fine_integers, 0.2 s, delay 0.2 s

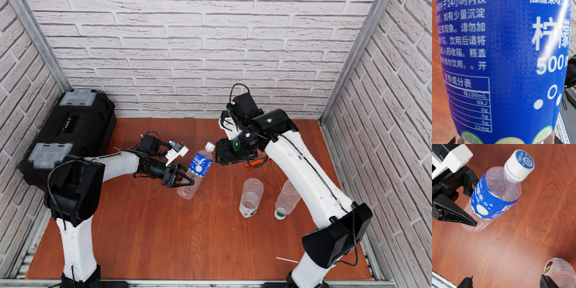R 316 -85 284, 26 38 -89, 38 -89 -26, 52. L 335 28 123, -19 -95 -23, -71 -3 70, 61. Camera -113 -48 891, 62 -1 -78, 0 -100 2
31613,-8495,28439,-27247,-4772,-4758,5238,33489,2828,12310,16142,-8491,4029,6070

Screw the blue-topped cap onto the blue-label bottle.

31366,-13885,30117,-27400,-4336,-7049,5270,30840,-186,14844,17758,-1694,-3359,5724
